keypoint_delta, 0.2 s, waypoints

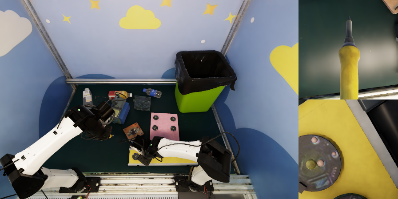R -16 835 257, -21 97 13, 50 -1 86, 53. L -221 666 302, 2 99 14, 99 0 -17, 14. Camera 879, 1 77 64, 100 -1 0

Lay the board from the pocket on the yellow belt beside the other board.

R498500500498500496502500504 L500499500486500503512500498
